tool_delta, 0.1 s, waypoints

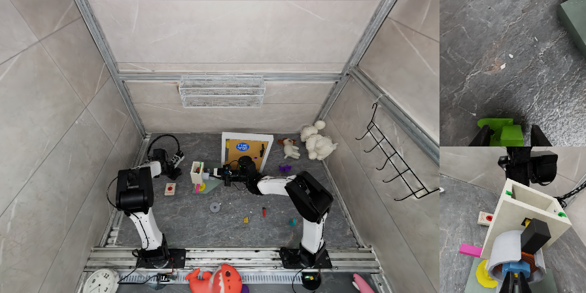R -33 750 448, -96 23 17, 7 -39 92, 7. L -240 878 544, 28 86 43, 83 1 -56, 36. Camera 901, 0 77 64, 100 0 0

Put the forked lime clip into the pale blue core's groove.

R500501500499499500499 L496501504500499499501
